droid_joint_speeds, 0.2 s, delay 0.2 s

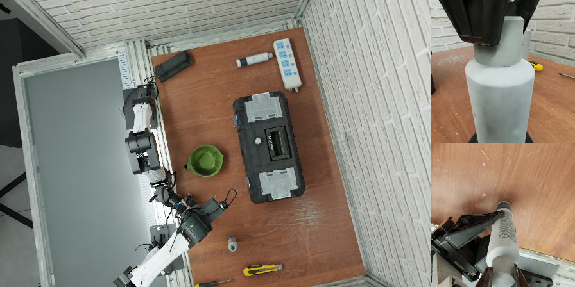R joints 35 77 71 -83 1 12, 178 -180 165, 1 0 -100, 39 -92 0, 20. L joints -84 135 57 77 -49 0, 176 -178 68, 82 -58 -3, -58 -82 -1, 32. Camera 260 -65 1332, 1 13 -99, 99 -12 -1

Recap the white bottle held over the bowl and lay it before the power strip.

[0.04, -0.02, 0.21, -0.17, 0.04, -0.92, 1.00, -0.01, 0.00, 0.00, 0.00, -0.03, 0.00, 1.00]
